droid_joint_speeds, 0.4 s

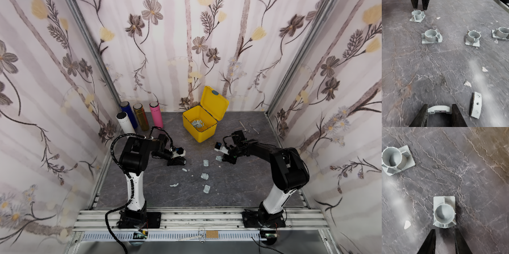R joints 15 102 58 -29 -20 -49, 329 -156 26, 16 40 -90, 92 -39 -1, 24. L joints -10 120 64 -32 60 85, 311 100 15, -15 -85 -51, -99 16 3, 28. Camera -131 62 897, 63 -1 -77, -1 -100 1

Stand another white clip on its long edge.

[0.00, 0.00, 0.00, 0.00, 0.00, 0.00, 0.76, 0.00, 0.02, -0.01, 0.03, 0.00, -0.01, 0.77]
